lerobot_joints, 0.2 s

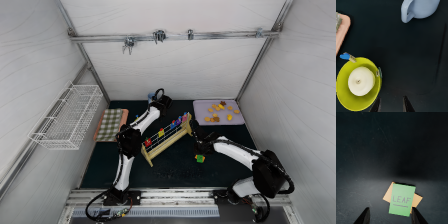R joints 36 84 53 -47 4 39, 238 -148 67, 21 6 -97, -6 -100 -8, 45. L joints -29 128 115 -56 -37 -36, 495 150 138, 54 39 -75, 33 -91 -23, 23. Camera -121 33 895, 64 1 -77, -1 -100 -2
{"right_j1.pos": 35.6, "right_j2.pos": 84.3, "right_j3.pos": 53.3, "right_j4.pos": -47.0, "right_j5.pos": 4.1, "right_j6.pos": 39.1, "right_grip.pos": 48, "left_j1.pos": -29.3, "left_j2.pos": 127.5, "left_j3.pos": 115.3, "left_j4.pos": -56.2, "left_j5.pos": -36.7, "left_j6.pos": -36.3, "left_grip.pos": 25}

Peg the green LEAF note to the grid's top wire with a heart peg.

{"right_j1.pos": 33.5, "right_j2.pos": 91.1, "right_j3.pos": 56.2, "right_j4.pos": -54.8, "right_j5.pos": 0.4, "right_j6.pos": 43.3, "right_grip.pos": 48, "left_j1.pos": -28.1, "left_j2.pos": 134.2, "left_j3.pos": 119.4, "left_j4.pos": -60.5, "left_j5.pos": -43.7, "left_j6.pos": -47.3, "left_grip.pos": 26}
